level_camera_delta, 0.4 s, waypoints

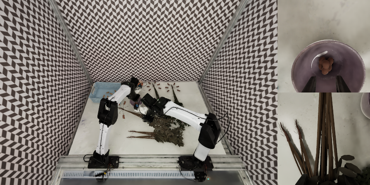R 34 740 367, -32 94 13, 37 0 93, 51. L -47 808 571, 15 97 21, 83 -2 -55, 29. Camera 888, -2 78 63, 100 2 0

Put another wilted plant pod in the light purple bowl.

R500500500500500500496 L452398455510476496504
